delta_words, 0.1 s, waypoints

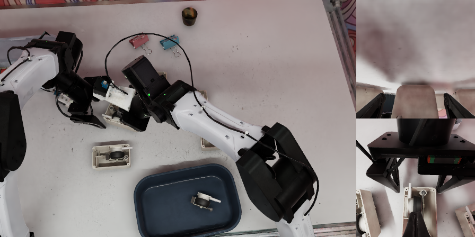R -120 803 343, -59 79 18, 28 -1 96, 0. L -167 851 362, 54 82 -19, 30 2 95, 77. Camera 878, 2 93 38, 100 -2 0

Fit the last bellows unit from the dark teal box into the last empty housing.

R right 49 up 11 away 12 tipnear 1 ccw 6 tipright 10 open 40 L right 2 up 23 away 1 tipaway 1 tipright 1 open 1
